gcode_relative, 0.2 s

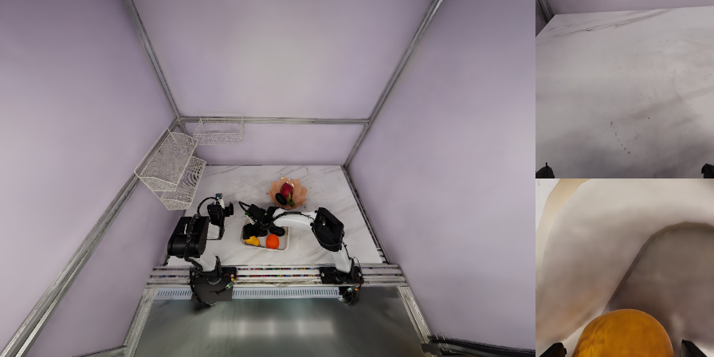R 179 144 42, -9 45 -89, 33 -83 -46, 72. L 366 327 60, 90 13 -42, 10 -99 -8, 93. Camera -130 68 890, 64 -2 -77, -1 -100 2

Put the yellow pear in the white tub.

T1 G91 G1 X0.5 Y-0.8 Z2.1 A0.0 B0.3 C0.0 S70.9
